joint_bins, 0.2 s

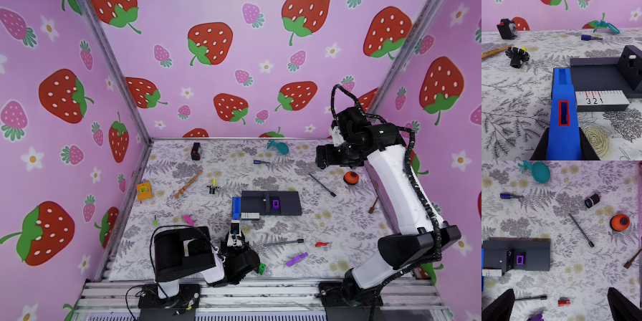R joints 13 93 112 -83 6 11, 349 -245 308, 45 1 -89, 0 -100 -1, 92. L joints -74 105 20 42 -67 -39, 221 84 46, 96 -3 -27, -4 -100 -2, 24. Camera -123 66 883, 64 0 -77, -1 -100 0

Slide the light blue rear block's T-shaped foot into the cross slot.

128 128 128 128 128 128 255 128 128 128 128 127 127 0
